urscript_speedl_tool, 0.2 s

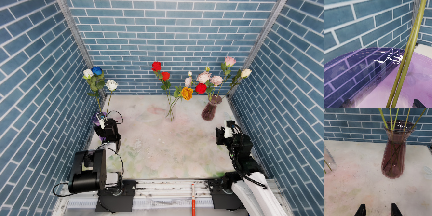R 348 667 412, -11 30 95, 99 -1 12, 28. L -376 710 480, -69 22 69, 72 9 69, 69. Camera 876, 1 76 65, 100 -1 0

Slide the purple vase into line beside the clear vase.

speedl(in_tool([0.000, 0.000, 0.000, 0.00, 0.00, 0.00]), a=5) # right
rq_move(176) # right
speedl(in_tool([0.010, 0.116, 0.014, -0.43, 0.03, 0.04]), a=5) # left
rq_move(180) # left
